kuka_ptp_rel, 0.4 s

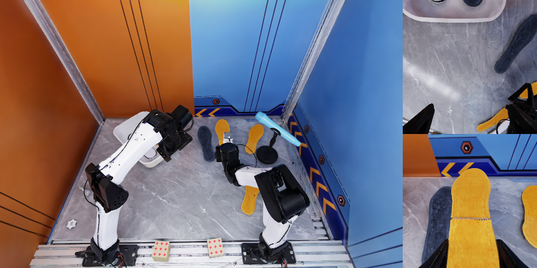R joints 24 101 45 28 21 10, 445 -171 110, 91 1 -41, 1 -100 1, 56. L joints -39 118 129 -86 -7 -81, 347 47 223, 27 -5 -96, 66 -72 22, 90. Camera -129 -56 878, 65 0 -76, -1 -100 -1

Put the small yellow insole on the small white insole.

R: PTP_REL {A1 6.04, A2 -11.48, A3 -3.06, A4 -5.28, A5 -3.51, A6 -6.85}
R: GRIP(36.5)
L: PTP_REL {A1 -0.02, A2 -0.01, A3 0.08, A4 -0.12, A5 -0.01, A6 -0.02}
L: GRIP(91.6)
